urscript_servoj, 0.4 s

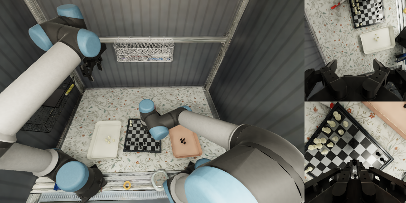R joints -207 -96 137 -131 -90 75, 260 -34 93, 0 0 -100, -76 -65 0, 8. L joints -157 -98 86 -78 -90 78, 440 233 430, 0 0 -100, -97 26 0, 85. Camera -117 -55 876, 63 -1 -78, -2 -100 -1
servoj([-3.6211, -1.6783, 2.3940, -2.2851, -1.5732, 1.3091]) # right
rq_move(230) # right
servoj([-2.7413, -1.7089, 1.4985, -1.3608, -1.5737, 1.3679]) # left
rq_move(0) # left

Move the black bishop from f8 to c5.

servoj([-3.6307, -1.6467, 2.4142, -2.3357, -1.5732, 1.2990]) # right
rq_move(255) # right
